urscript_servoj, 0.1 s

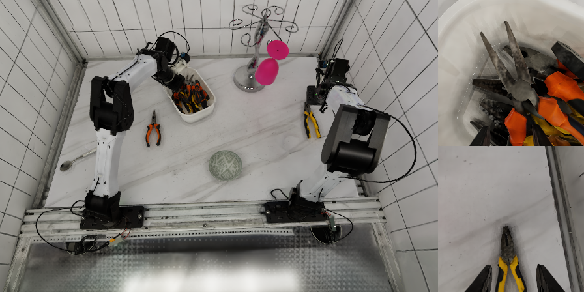R joints -17 93 61 -21 0 -11, 402 -428 119, 58 -18 -79, -14 -98 13, 39. L joints -19 139 119 -48 9 17, 526 103 51, 31 -26 -92, -61 -79 2, 35. Camera -183 -34 845, 47 -2 -88, -4 -100 1
servoj([-0.3048, 1.6215, 1.0665, -0.3605, -0.0002, -0.1963]) # right
rq_move(148) # right
servoj([-0.3240, 2.4311, 2.0828, -0.8353, 0.1538, 0.2904]) # left
rq_move(159) # left

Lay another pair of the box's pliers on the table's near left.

servoj([-0.3297, 2.4157, 2.0529, -0.8123, 0.1507, 0.2864]) # left
rq_move(255) # left
